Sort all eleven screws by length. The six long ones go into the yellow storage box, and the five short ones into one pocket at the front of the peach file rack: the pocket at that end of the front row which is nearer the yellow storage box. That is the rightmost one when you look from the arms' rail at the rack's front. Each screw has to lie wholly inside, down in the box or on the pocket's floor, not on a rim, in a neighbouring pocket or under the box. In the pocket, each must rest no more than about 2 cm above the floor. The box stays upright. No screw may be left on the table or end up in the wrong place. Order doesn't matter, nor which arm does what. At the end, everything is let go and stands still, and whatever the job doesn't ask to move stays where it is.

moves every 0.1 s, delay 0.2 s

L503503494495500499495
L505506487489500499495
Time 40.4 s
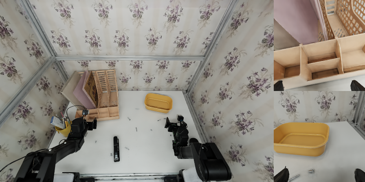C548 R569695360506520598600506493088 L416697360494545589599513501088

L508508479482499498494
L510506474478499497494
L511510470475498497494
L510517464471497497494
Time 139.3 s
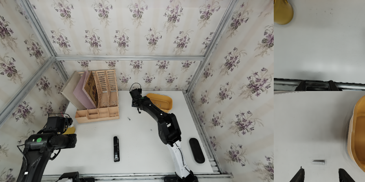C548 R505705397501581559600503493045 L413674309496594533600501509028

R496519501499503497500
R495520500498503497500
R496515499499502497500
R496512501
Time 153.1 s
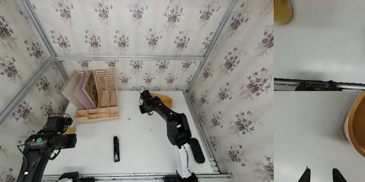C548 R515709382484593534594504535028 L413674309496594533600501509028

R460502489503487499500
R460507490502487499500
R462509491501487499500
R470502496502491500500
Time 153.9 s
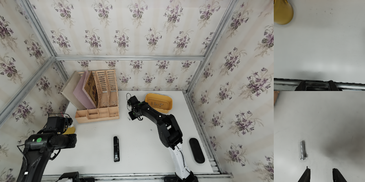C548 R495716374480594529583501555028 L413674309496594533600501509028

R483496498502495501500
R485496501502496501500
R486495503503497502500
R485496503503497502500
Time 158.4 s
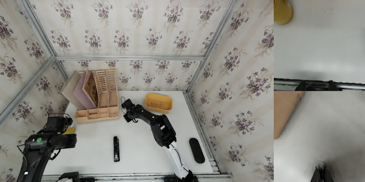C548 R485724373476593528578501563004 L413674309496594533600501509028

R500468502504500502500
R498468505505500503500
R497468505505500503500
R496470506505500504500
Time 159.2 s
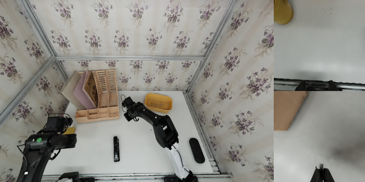C548 R487716372477593527578501563004 L413674309496594533600501509028

R499504501
R499504501
R500505500
R501505499
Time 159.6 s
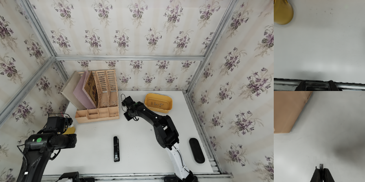C548 R486714372476593529578500563004 L413674309496594533600501509028

R501505499
R501505498
R501505497
R501505498
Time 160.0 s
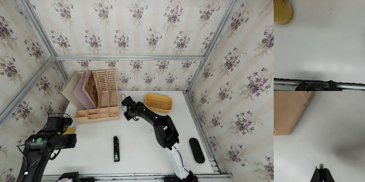C548 R486714373476592530578500563004 L413674309496594533600501509028

R501505498
R501504499
R501504499
R506497500
R511489502501501499500
R521482507503501499500
R531475512505502499500
R538467518507503499500
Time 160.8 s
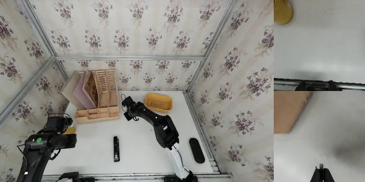C548 R487715373476593529578500563004 L413674309496594533600501509028

R539462521509503500500
R538463521509502500500
R537468519509501499500
R537472520508501499500
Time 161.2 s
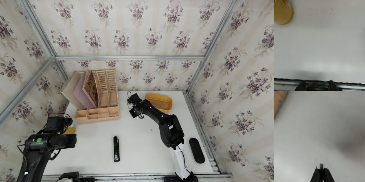C548 R499710378479592533580497559004 L413674309496594533600501509028

R537474521508501499500
R538474522508501499500
R538475522508501499500
R538476522507500499500
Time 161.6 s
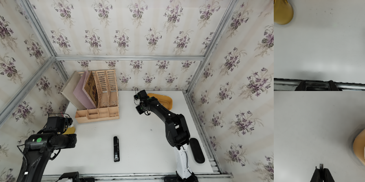C548 R511705384481591538582493557004 L413674309496594533600501509028

R537478522506500498500
R537479523506500498500
R536479524505500498500
R536485524504500497500
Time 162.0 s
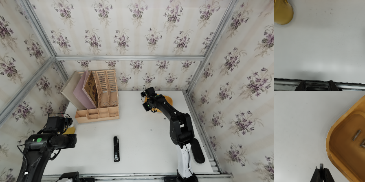C548 R525703390485590542584489554004 L413674309496594533600501509028

R536494522501500497500
R536508519499500496500
R536517516496500496500
R535521514496500496500
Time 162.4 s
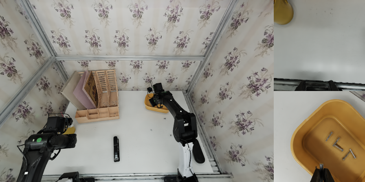C548 R537699398488588547585484550004 L413674309496594533600501509028

R534519516497501497500
R533520515497501497500
R531519515497501497500
R521513511498500497500
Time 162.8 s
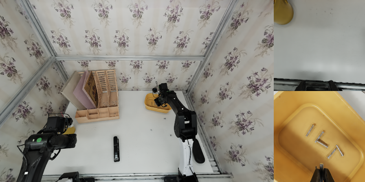C548 R549706403493590543586483549004 L413674309496594533600501509028

R517513508498499497500
R515512507498499498500
R514512508498499498500
R513512507
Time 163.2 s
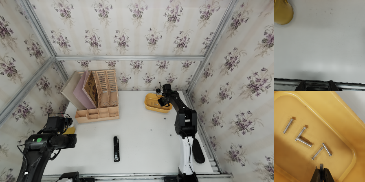C548 R557712406496591541586482548004 L413674309496594533600501509028

R511508505
R508507504499500499500
R504506504
R503507504
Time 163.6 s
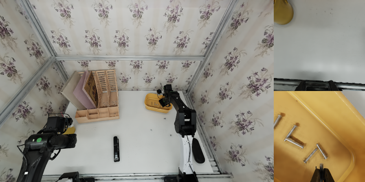C548 R561716407497592539586482548004 L413674309496594533600501509028

R503509504
R503510505
R504511505500500499500
R504511503
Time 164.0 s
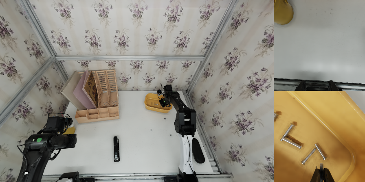C548 R561717407498592539586482548004 L413674309496594533600501509028

R504509502499500499514
R503505503500500500509
R503504503
R502504503
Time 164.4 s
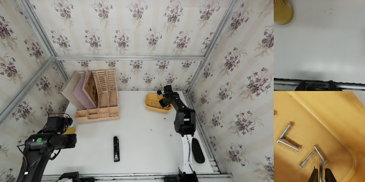C548 R562719408498592538586482548012 L413674309496594533600501509028

R502504502
R501503502
R501501502
R500499502
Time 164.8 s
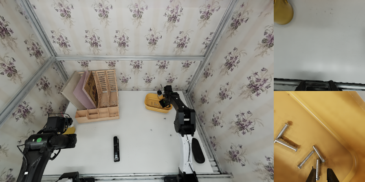C548 R562720408498592538586482548013 L413674309496594533600501509028

R499497502
R499497502
R499497502
R499498501
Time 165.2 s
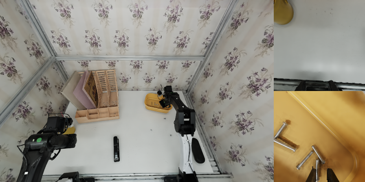C548 R563720408499592538586482548013 L413674309496594533600501509028

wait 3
R499492499
R499484499499499500500
R499473493498495498500
R499466486496491496500
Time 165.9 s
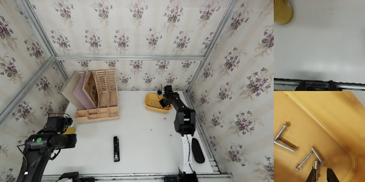C548 R562719409498592539586481548013 L413674309496594533600501509028

R499466473493485494500
R499460466492481492500
R498454461493478491515
R497451459495476491515
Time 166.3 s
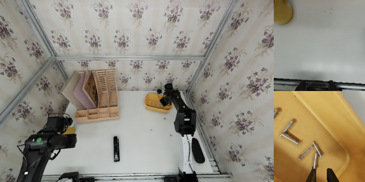C548 R563714406498594535580480556013 L413674309496594533600501509028

R497460456494475491508
R496475450492474491500
R494490447490473491500
R492499445490473491500
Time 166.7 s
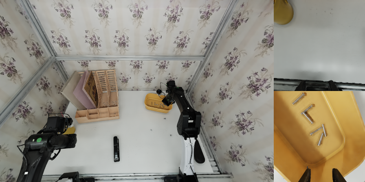C548 R563701397498595532565477572028 L413674309496594533600501509028

R492503448491472492500
R493504451493473492500
R496510460494473493500
R498516468494474493500
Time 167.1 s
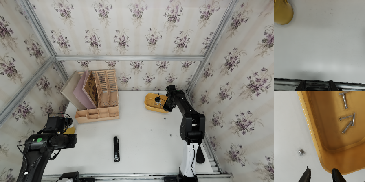C548 R562703382498598521543482589028 L413674309496594533600501509028

R499512479496480495500
R500513488496483496500
R500513494496485496500
R500516496495487497500
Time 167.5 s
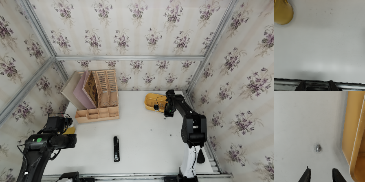C548 R561709374499599514521487597028 L413674309496594533600501509028

R501520495494489497500
R501515495495492497500
R501510496497494498500
R501507496497496498500
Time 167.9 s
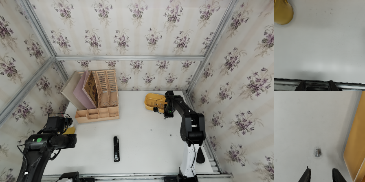C548 R561714375499599512510488599028 L413674309496594533600501509028

R502509496497497498500
R502511495496497498500
R502511496496497498500
R502510495497498498500
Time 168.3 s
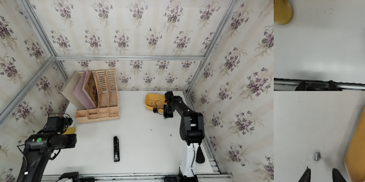C548 R561716375499599511506489599028 L413674309496594533600501509028

R502507495497499498500
R502504494497499498500
R502504493497499498500
R502503493497499498500
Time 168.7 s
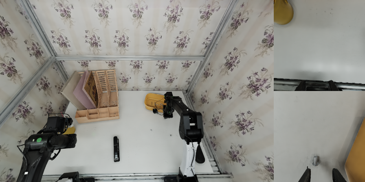C548 R561718376499599511504489599028 L413674309496594533600501509028

R502503493497500498500
R502503492497500498500
R502503492497500499500
R501503492497500499500
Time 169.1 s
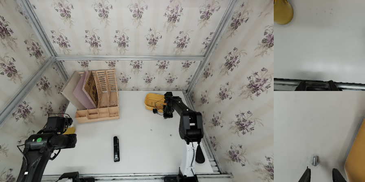C548 R561718376499599511504489599028 L413674309496594533600501509028

R501503492497500499500
R500503493497500500500
R500502494
R499501496
